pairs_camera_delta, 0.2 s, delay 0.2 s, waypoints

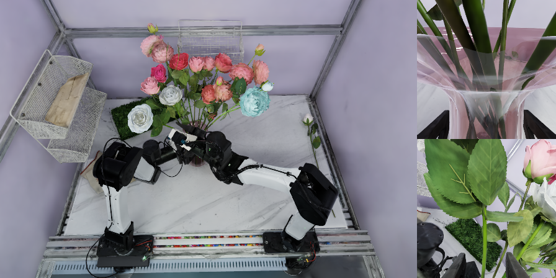R -110 -29 852, -79 -51 36, 51 -85 -8, 41. L -59 17 1029, 90 -36 25, 44 74 -51, 77. Camera 994, -1 -56 -83

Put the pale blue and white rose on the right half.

R: position x=-28 y=-15 z=+20 rotation rx=-1.6 ry=+1.4 rz=+0.4 grip=-1 | L: position x=+0 y=+0 z=+0 rotation rx=+0.0 ry=+0.2 rz=+0.2 grip=-7
